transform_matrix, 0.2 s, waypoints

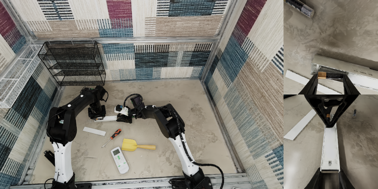R 406 87 12, 0 88 -47, 100 0 0, 28. L 399 211 36, -3 9 -100, 23 -97 -9, 42. Camera -113 -54 891, 63 -2 -78, -5 -100 -1
right matrix: -0.006 1.000 -0.002 0.406 0.467 0.005 0.884 0.087 0.884 0.004 -0.467 0.012; gripper: 0.028
left matrix: 0.973 0.229 -0.031 0.399 0.231 -0.969 0.085 0.211 -0.011 -0.090 -0.996 0.036; gripper: 0.042

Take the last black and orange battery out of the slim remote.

right matrix: 0.011 1.000 0.004 0.407 0.480 -0.008 0.877 0.084 0.877 -0.007 -0.480 0.011; gripper: 0.000
left matrix: 0.875 0.484 0.007 0.399 0.483 -0.873 0.070 0.218 0.040 -0.058 -0.998 0.057; gripper: 0.036
